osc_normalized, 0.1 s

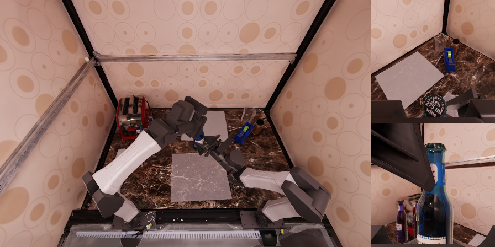R 308 -5 229, 70 68 23, 70 -72 -1, 46. L 300 4 325, 61 -60 -51, -70 -71 -1, 27. Camera -125 62 876, 64 -1 -77, -1 -100 0

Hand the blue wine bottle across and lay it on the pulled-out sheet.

[0.011, -0.005, -0.005, 0.000, 0.015, -0.027, 0.34, -0.002, 0.015, -0.017, 0.019, 0.005, 0.016, -0.14]
